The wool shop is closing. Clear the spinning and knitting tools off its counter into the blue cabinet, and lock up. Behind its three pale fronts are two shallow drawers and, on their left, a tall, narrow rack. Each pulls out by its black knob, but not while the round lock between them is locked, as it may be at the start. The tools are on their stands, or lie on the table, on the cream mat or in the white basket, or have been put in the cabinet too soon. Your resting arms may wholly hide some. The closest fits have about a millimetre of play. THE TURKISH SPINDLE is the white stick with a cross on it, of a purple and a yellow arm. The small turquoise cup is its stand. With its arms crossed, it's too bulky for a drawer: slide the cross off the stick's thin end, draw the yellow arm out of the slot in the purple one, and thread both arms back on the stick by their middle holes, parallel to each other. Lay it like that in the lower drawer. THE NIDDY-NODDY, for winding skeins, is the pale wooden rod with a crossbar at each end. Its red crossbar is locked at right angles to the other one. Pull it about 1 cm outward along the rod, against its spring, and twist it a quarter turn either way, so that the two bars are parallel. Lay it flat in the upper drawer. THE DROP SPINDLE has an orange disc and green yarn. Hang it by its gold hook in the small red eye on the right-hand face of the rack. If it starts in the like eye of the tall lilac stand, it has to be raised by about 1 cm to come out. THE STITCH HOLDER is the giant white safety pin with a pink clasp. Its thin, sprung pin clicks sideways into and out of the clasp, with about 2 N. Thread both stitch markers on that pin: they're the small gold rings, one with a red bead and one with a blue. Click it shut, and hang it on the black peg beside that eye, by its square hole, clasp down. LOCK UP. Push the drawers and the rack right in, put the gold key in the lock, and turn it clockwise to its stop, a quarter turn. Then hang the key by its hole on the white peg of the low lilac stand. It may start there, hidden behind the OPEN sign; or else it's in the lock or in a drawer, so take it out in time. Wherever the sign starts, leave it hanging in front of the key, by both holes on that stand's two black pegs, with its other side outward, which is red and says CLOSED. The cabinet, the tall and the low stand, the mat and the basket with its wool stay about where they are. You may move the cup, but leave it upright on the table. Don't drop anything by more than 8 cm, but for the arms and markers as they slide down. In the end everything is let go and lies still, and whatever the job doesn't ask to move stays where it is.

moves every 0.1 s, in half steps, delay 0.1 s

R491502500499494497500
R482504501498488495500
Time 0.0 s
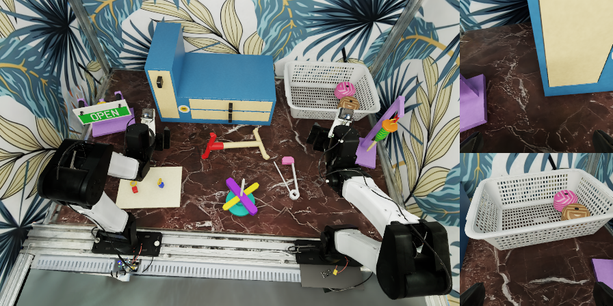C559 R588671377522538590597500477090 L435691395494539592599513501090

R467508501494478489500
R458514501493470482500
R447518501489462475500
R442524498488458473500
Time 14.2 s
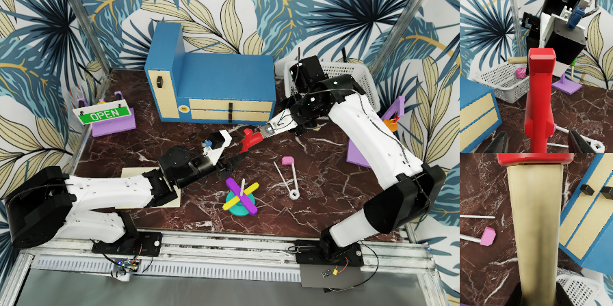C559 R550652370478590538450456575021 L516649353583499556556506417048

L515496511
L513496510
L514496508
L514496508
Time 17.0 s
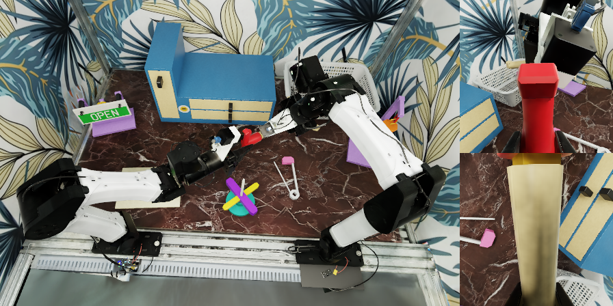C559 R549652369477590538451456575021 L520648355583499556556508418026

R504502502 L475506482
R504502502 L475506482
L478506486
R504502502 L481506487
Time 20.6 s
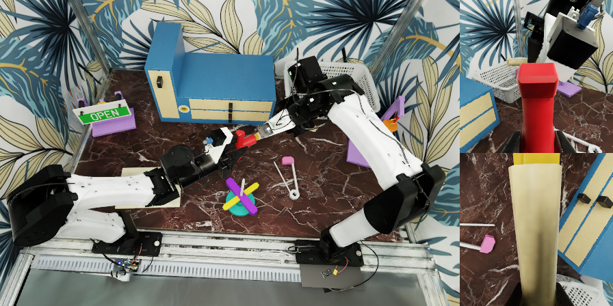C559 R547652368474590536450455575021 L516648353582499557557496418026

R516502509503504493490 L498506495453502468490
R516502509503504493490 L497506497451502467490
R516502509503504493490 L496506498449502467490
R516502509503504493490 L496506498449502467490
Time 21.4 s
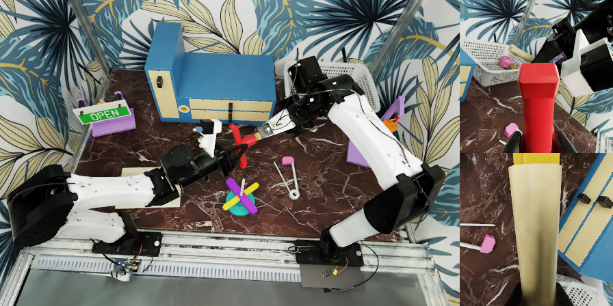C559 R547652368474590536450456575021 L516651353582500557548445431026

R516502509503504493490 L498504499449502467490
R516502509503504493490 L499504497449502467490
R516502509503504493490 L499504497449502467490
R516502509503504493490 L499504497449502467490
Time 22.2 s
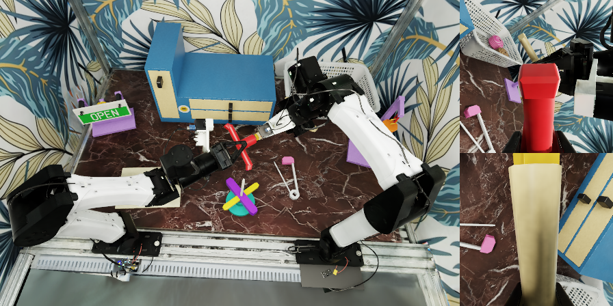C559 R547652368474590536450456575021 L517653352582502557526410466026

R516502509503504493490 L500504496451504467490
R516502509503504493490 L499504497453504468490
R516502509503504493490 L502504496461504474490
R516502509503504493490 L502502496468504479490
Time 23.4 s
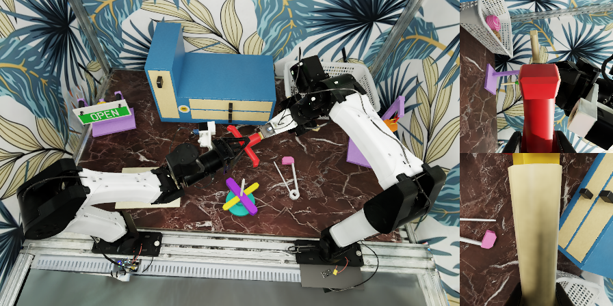C559 R549652369477590537450456575021 L521654353583501556506400494026

R497502501 L509500504497502501523
R497502501 L509500504497502501523
R496504500 L509500504497502501521
R474502491494492513490 L509500504
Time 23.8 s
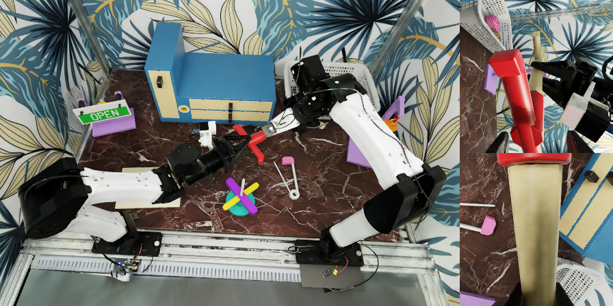C559 R554652371487590542450457575021 L521654353583501556506400494048

R463504486493490516490 L507502503
R463504484492490518490 L505506502
R465504485493490516490 L502506501
R467504486491490516490 L497506497
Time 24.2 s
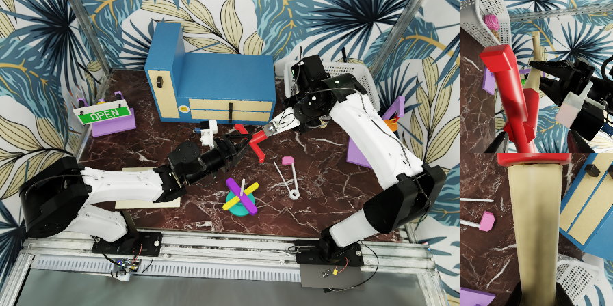C559 R554652372487590542450457575021 L522654353583502555506400494048

R470504484491490516490 L491506492
R470504483491492516490 L479504484
R472502483491492516490 L468504477
R474500484492492514490 L468506477
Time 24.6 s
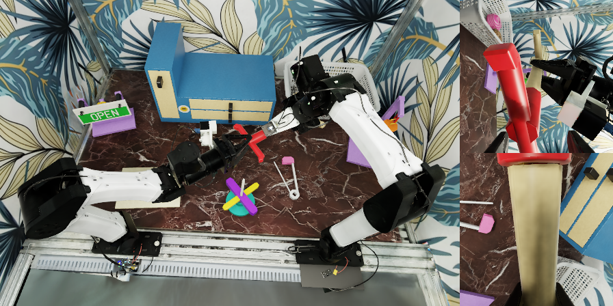C559 R552652371483590541450456575021 L520653352584501555505400494048

R485500489494496508490 L469512480
R498502495 L473514482
R511502500500504496490 L473512482
R516502503501506492490 L474508484
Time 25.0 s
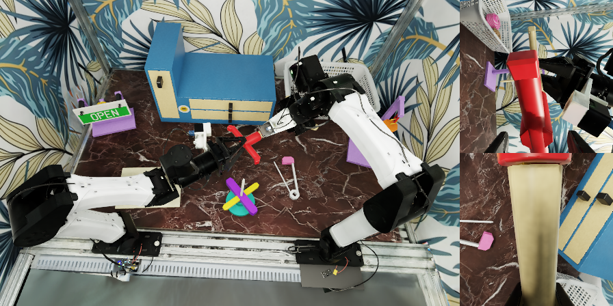C559 R548652370475589537450455574021 L517653350584501555505400494048

R515502505501506492490 L478510486
R515502505503504493490 L478514486
R511502505502504495490 L476516485
R507500503 L480516487
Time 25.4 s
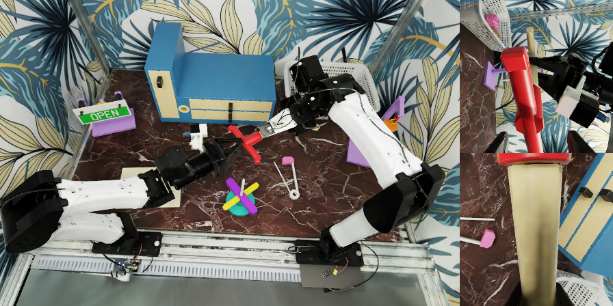C559 R549652370478590538450456575021 L515653349584501555505400494048

R505500502 L485514489
L490514493
L490514493
L490512493
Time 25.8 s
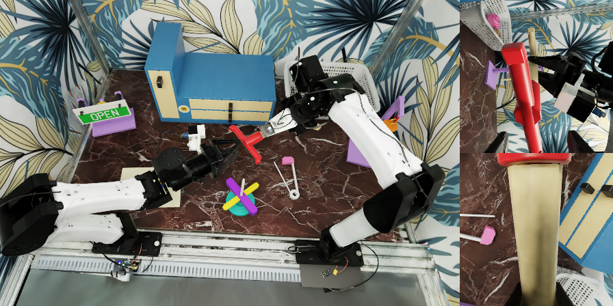C559 R550652370479590538450457575021 L514653348584502555506400495048

L490512493
L493508495
L497504497
hold
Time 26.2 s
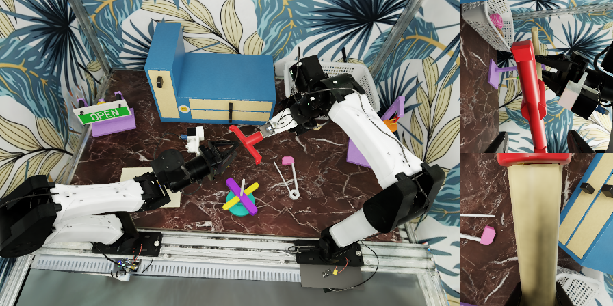C559 R550652370479590538450457575021 L513654347584503555506400495048

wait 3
R513500495499504502490 L500518504495500511500
R528500491499508502490 L500538509492502523500
R555498480502516501490 L499542522491504531500
R575490474504522502490 L500532535493504536500
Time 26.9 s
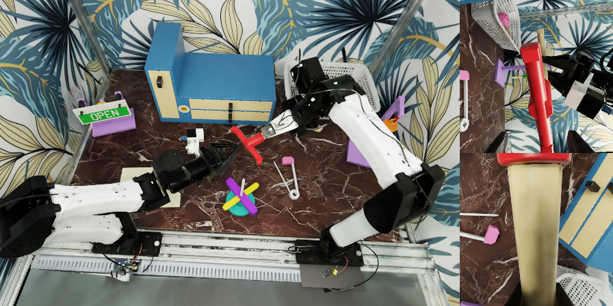C559 R552654369480591537451458577021 L512658348583509555512401498048

R568486475505520502490 L502514536497504531500
R571486477504522502490 L504514537498506534500
R574494476502524501490 L503526538498506540500
R567500477497520501490 L501526538496504538500
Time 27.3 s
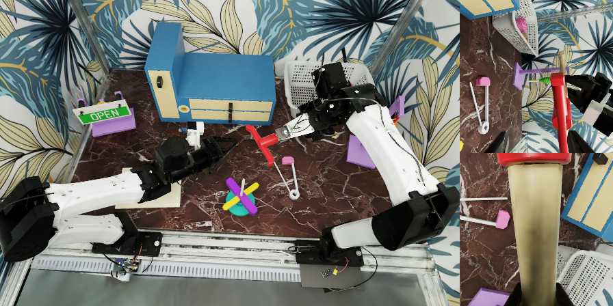C559 R565653365485590542463456582021 L510661355580524555528404501048

R556498477499516502490 L501526542498504540500
R544496480499512502490 L500528546497506547500
R525498483499506502490 L497530557496506553496
R512498488 L494532559496506555500
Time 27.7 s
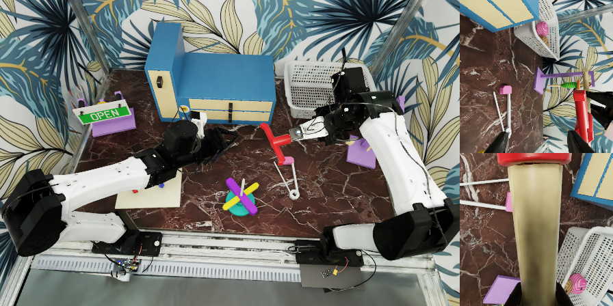C559 R574653362490590543472456585021 L509663363574540555547412502047

R500498491 L490536557495506557495
R499498493 L489542554494506559500
R500498496 L486542557496506559500
R500498496 L483542558495504561500
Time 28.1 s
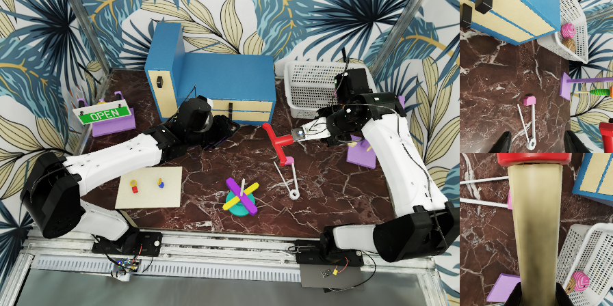C559 R574653362490590543472456585021 L509665372563558552567426502042

R500496496 L478542560495502561500
R500498496 L475540561496502564500
L471542561496502564495
L468540562496502564495
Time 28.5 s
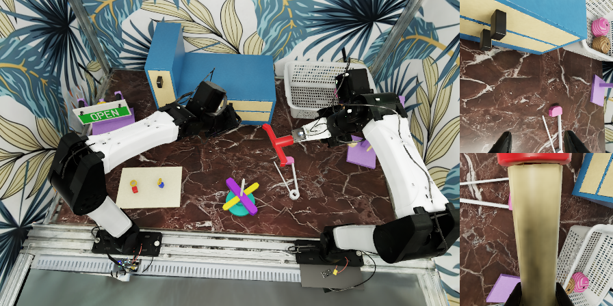C559 R574652361489590543471456585021 L508668382547573550584445502040

L466542562493500565500
L465542559493500567500
L465542559493500565500
L464542556493500565500
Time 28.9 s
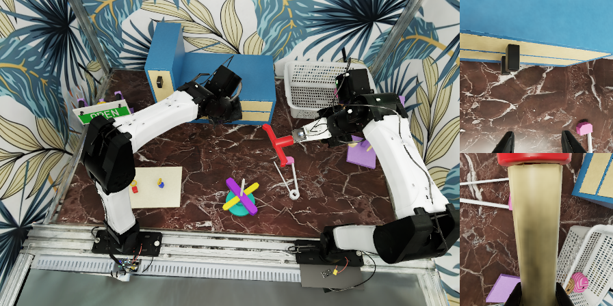C559 R574652361489590543471456585021 L508670393527583549595469501038

L472540560494500559500
L478536560497502551500
L477530542496500538500
L473536532497500531500
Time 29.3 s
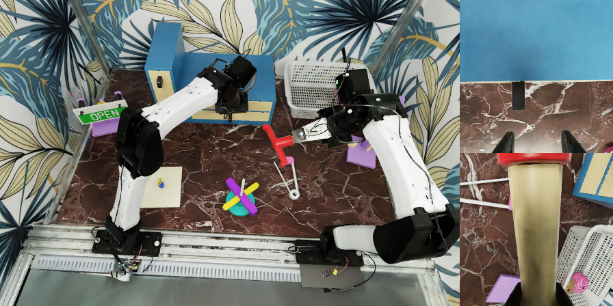C559 R574652361489590543471456585021 L509672403511586550599488499038

L473538527497498527500
L479538532498498523500
L482536527498498519500
L480536520497498516500
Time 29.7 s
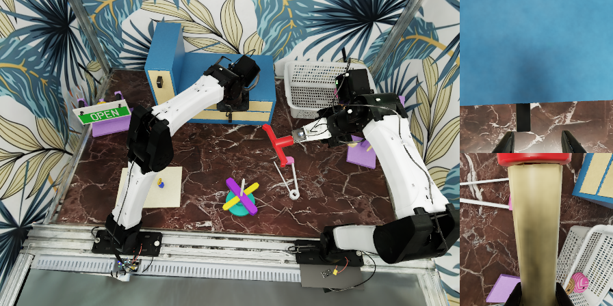C559 R574652361489590543471456585021 L508676407505587549600495499038

L480530515496498514500
L482530516497498512500
L482532516497498512500
L482534516498498510500
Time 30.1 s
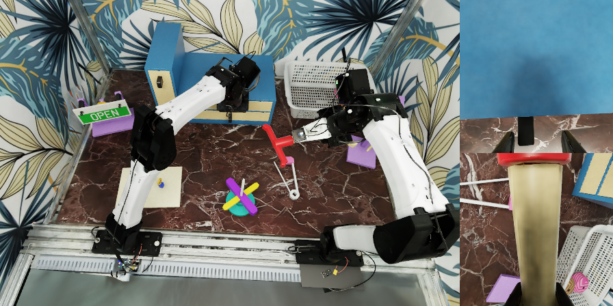C559 R574652361489590543471456585021 L507678408503587548600497499038

L484534517498498510500
L486534516499498508500
L487534514498498510500
L487532510498498510500
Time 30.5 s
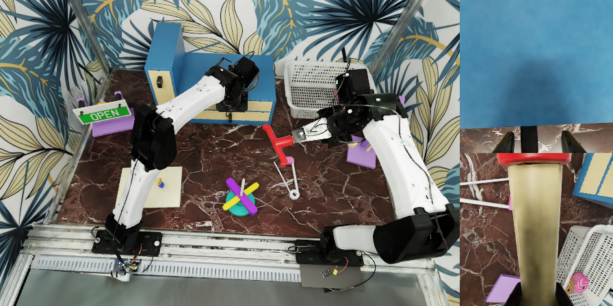C559 R574652361489590543471456585021 L507679409503587549600497499038

L487530510496498509500
L488528508498498510500
L488526508499498508500
L488520508499498508500
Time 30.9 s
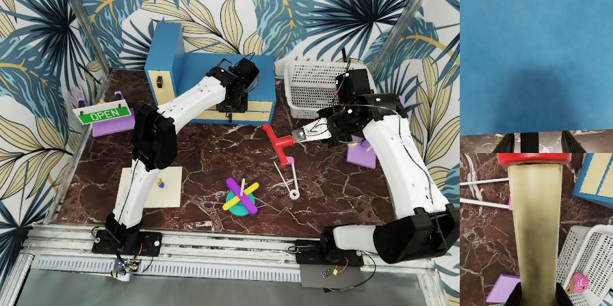C559 R574652361489590543471456585021 L506681409501588548600500499038

L490510507
L494504504
hold
L501494498
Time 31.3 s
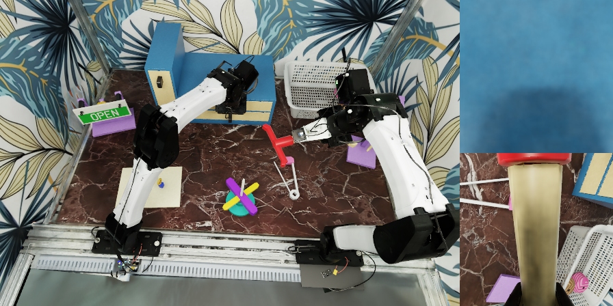C559 R574652361489590543471456585021 L505683410498588548600502500038

L501494498
L501494498
L501494498
L501494498
L501496498
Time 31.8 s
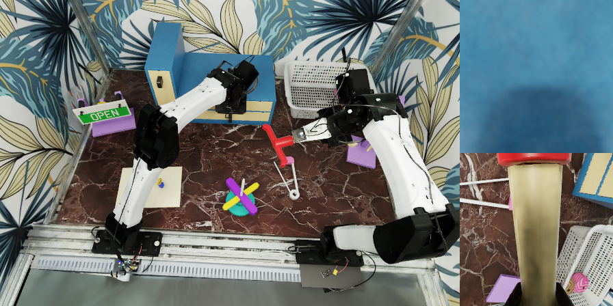C559 R574652361489590543471456585021 L505683410498588548600502500038

L501496498
L503496499
L503496499
L503496499
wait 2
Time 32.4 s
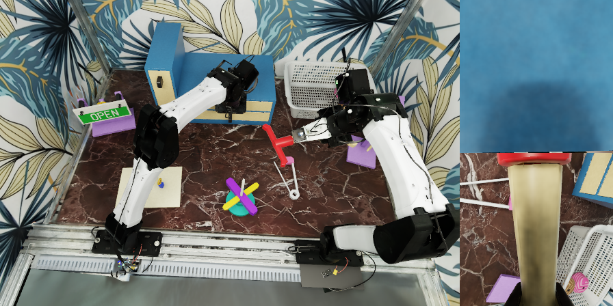C559 R574652361489590543471456585021 L505683410498588548600502500038

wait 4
L500500500501500498462
L500500500499500497462
L500500500501500498483
L501500498500500500487
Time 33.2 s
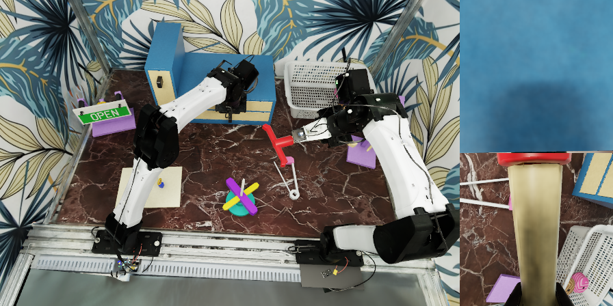C559 R574652361489590543471456585021 L505683410498588548600502500014

L501500498500500500487
L500500500500500500487
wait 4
L501500494
L502498486
L499500462
L495500441496500500490
L494502419493500501490
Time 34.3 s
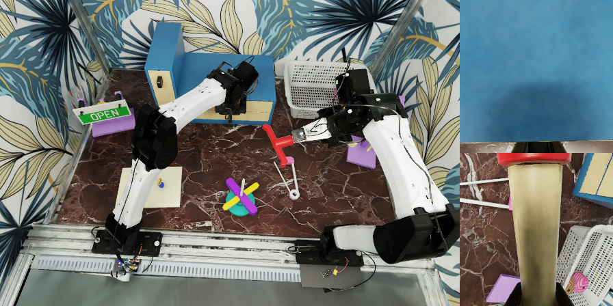C559 R574652361489590543471456585021 L505683406499588548600502500014

L496502411489500500490
L496500415487498501490
L495500408485500500490
L495500397482500501490
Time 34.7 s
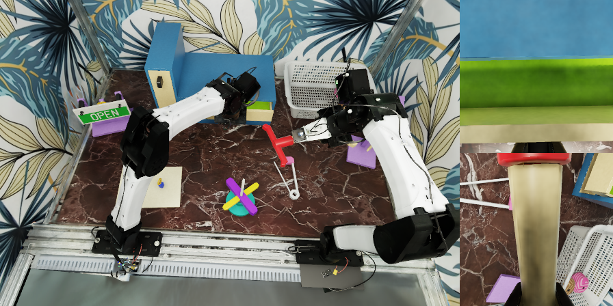C559 R574652361489590543471456585021 L505683397498588548600502500014

L493502386478500501490
L494500379476500500490
L494500375474500499490
L495500373474500499490
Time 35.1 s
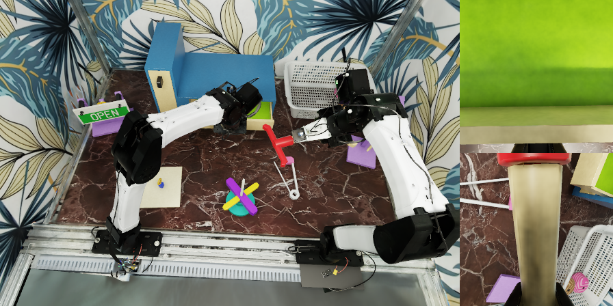C559 R574652361489590543471456585021 L504683385498589545600502500014

L495500371474500499490
L496500369472500499490
L497500392474500499490
L496500400477500498490
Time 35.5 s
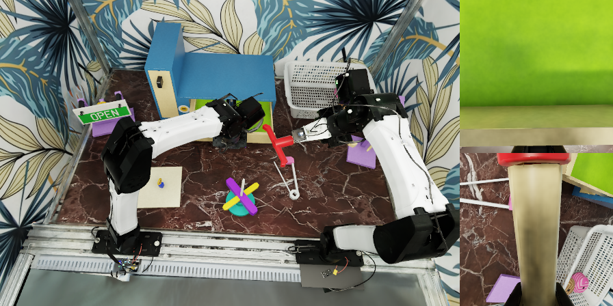C559 R574652361489590543471456585021 L504683371498591541600502500014

L496500404479500497490
L498498410481500498490
L498498416481500498490
L498498436483500499490
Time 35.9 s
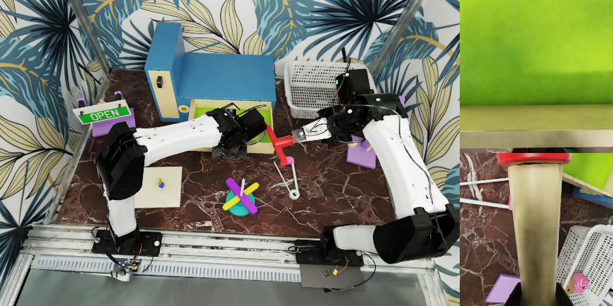C559 R574652361489590543471456585021 L504683362497592539600503500014

L498498449486500498490
L499498467486500498490
L499498478486500498490
L500498485486500498490
L500498491486500498490
L502498490486500498490
L503498488486502498490
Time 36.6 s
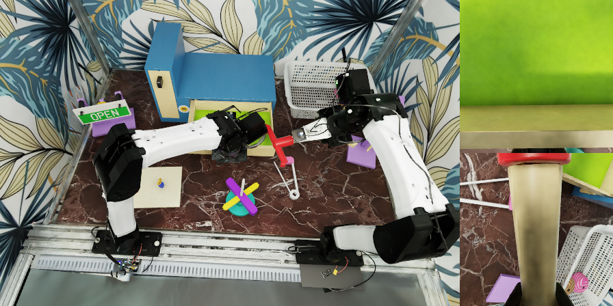C559 R574652361489590543471456585021 L504683361498593538600502500014

L503498488487500499524
L503498488489500500524
L503498488489500500520
L499502493493500501500
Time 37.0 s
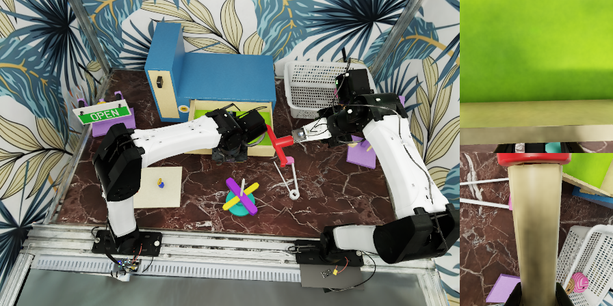C559 R574652361489590543471456585021 L505682360500594535600500499037

L498504495495500502500
L496506498
L497506501
L498504504
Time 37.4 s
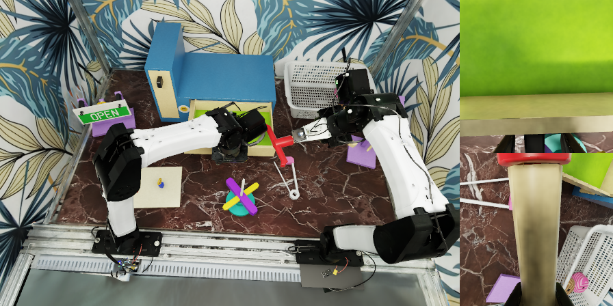C559 R574652361489590543471456585021 L504683359500595532600501499037

L499502502
L497500501499500502500
L493492495
L491484490498500505500
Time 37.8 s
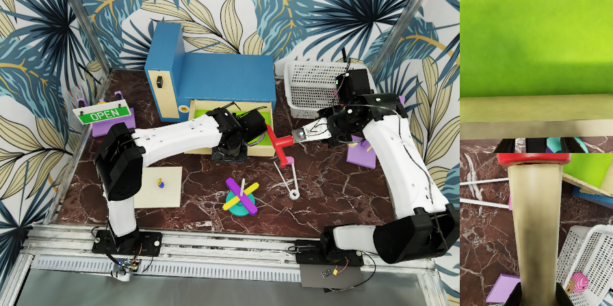C559 R574652361489590543471456585021 L504683359499595532600502499037

L493466486498500504500
L499448482500500500500
L501450483501500498500
L500456480503500499500
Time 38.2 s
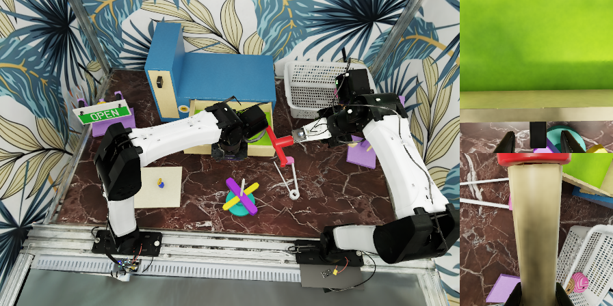C559 R574652361489590543471456585021 L504677359498595531600502500037

L498470484
L497480488
L497484492
L496486494
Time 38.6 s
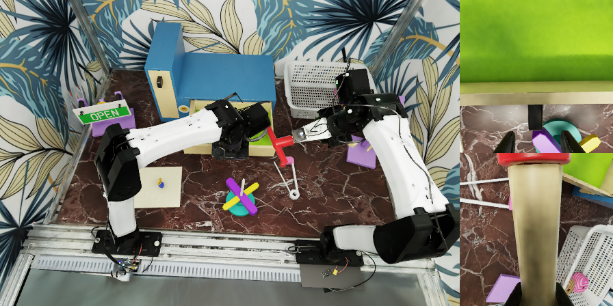C559 R574652361489590543471456585021 L504675357498595531600502500037

L498486495
L500486496
L499486497
L498486499
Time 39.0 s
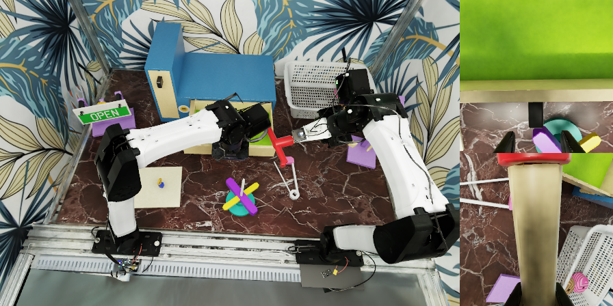C559 R574652361489590543471456585021 L504675356498595531600502500037

L496488500
L497494501
hold
hold
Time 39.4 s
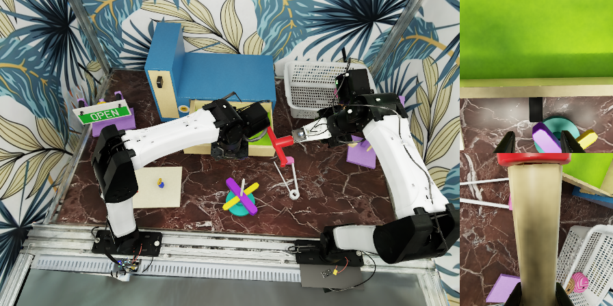C559 R574652361489590543471456585021 L504673356499595532600501500037

L499504502
L500504500
hold
L500504500
L500504500
L500504500
L500504500
hold
R488502508498502499490 L491502492
R476506514496506498490 L480500485
R453510527494510499490 L463498470
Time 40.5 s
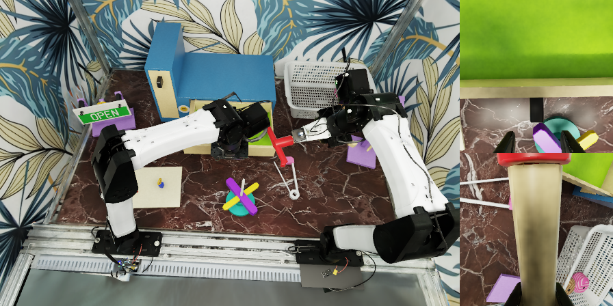C559 R574654361490591541471458586021 L503674356498595532600503500037

R432506536497516503490 L453488462
R436496537499518506490 L459484464
R435496539499522506490 L457486464
R434496541499524506490 L450494460
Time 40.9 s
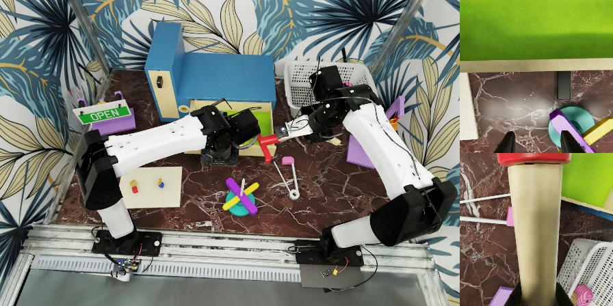C559 R563657366491593536474463589021 L496672350498595532600502499037

R425500541498524505490 L441500455
R420506539496524505490 L446498459
R421506540496526505490 L451500463
R425504537496526505490 L454504466
